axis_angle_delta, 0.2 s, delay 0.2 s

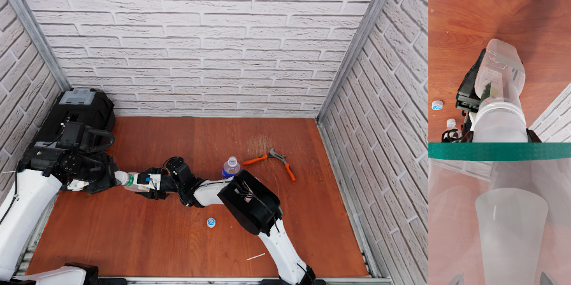R 321 201 101, 14 95 -27, 93 -4 37, 60. L 267 233 238, 36 -25 -90, 91 29 29, 40. Camera -113 -48 891, 62 -1 -78, 0 -100 2

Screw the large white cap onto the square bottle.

right position: 0.0 0.0 0.1; rotation: 0.16 -0.82 0.55 0.6; gripper: 5.3
left position: 0.5 -0.4 -1.4; rotation: 0.75 -0.20 -0.63 1.6; gripper: 3.3
